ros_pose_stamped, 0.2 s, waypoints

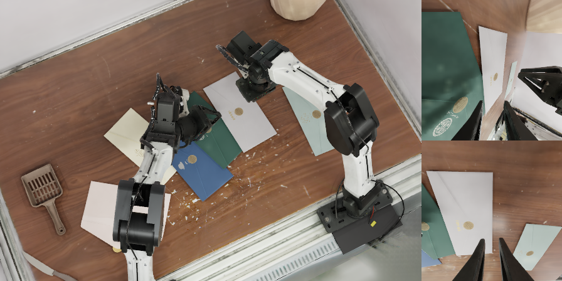R 386 -197 69, 6 -3 -100, 11 -99 4, 24. L 370 -62 53, 7 -82 -57, 5 -57 82, 35. Camera -50 149 1398, 26 -13 -96, -43 -90 0
right_pose: {position: {x: 0.3856, y: -0.1968, z: 0.0689}, orientation: {x: 0.998, y: 0.057, z: 0.031, w: 0.019}}
right_gripper: {position: 0.0238}
left_pose: {position: {x: 0.3703, y: -0.0624, z: 0.0527}, orientation: {x: 0.886, y: 0.038, z: 0.021, w: 0.461}}
left_gripper: {position: 0.0352}

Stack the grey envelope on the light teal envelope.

right_pose: {position: {x: 0.3825, y: -0.1986, z: 0.0600}, orientation: {x: 0.999, y: 0.049, z: 0.009, w: 0.014}}
right_gripper: {position: 0.0245}
left_pose: {position: {x: 0.3703, y: -0.0624, z: 0.0530}, orientation: {x: 0.886, y: 0.038, z: 0.020, w: 0.461}}
left_gripper: {position: 0.0357}
